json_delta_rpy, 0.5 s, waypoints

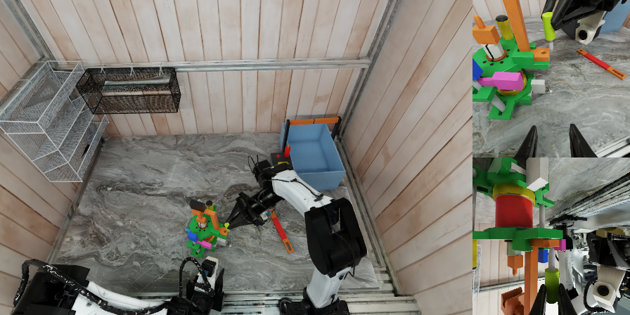R 223 -64 169, -36 81 -47, -92 -40 2, 13. L 103 -19 114, 86 -30 -42, -33 -94 0, 32. Camera -115 -96 903, 63 1 -78, -2 -100 -3

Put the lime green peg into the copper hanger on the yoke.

{"right": {"position": {"x": 1.9, "y": 9.2, "z": 7.1}, "rotation": {"roll": 5.7, "pitch": 1.1, "yaw": -0.3}, "grip": 0.00}, "left": {"position": {"x": 0.1, "y": -0.1, "z": 0.1}, "grip": 0.35}}
